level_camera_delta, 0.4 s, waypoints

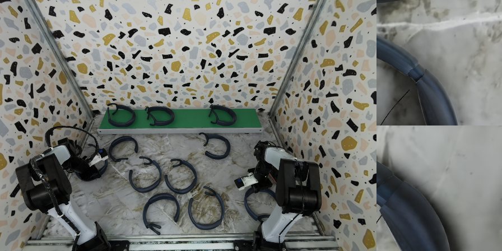R 312 854 384, -3 98 -18, -25 17 95, 20. L -449 844 460, 26 95 19, 67 -3 -74, 40. Camera 876, 0 74 68, 100 0 0

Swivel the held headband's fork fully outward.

R496507497499500501480 L570421482498485509501
